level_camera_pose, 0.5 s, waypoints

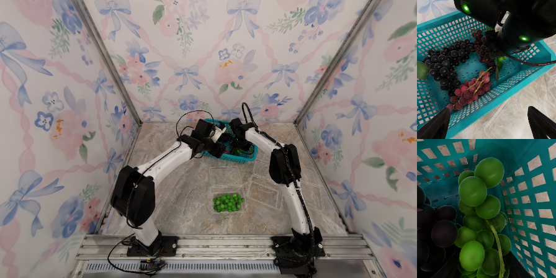R 215 765 556, 22 93 30, 87 -5 -49, 44. L 49 613 457, 52 70 49, 72 -5 -69, 87. Camera 797, 0 78 63, 100 0 0
R554691389522593530587495451044 L512653364552570549572495431087

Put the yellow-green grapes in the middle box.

R553692388521593529588495452042 L512653364552570549572495431088
